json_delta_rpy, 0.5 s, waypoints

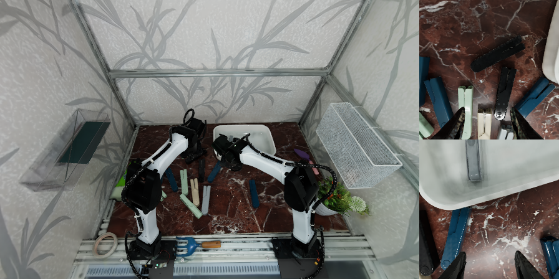R 357 -47 115, 39 -7 -92, -27 -96 -4, 53. L 397 153 153, 34 5 -94, 19 -98 2, 53. Camera -121 61 882, 64 0 -77, -1 -100 -1

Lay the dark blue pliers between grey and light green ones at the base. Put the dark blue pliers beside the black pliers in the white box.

{"right": {"position": {"x": 9.9, "y": 51.1, "z": -25.6}, "rotation": {"roll": -2.8, "pitch": -0.3, "yaw": -10.7}, "grip": 0.57}, "left": {"position": {"x": -61.3, "y": 87.0, "z": -21.2}, "rotation": {"roll": -0.9, "pitch": 8.7, "yaw": 9.9}}}
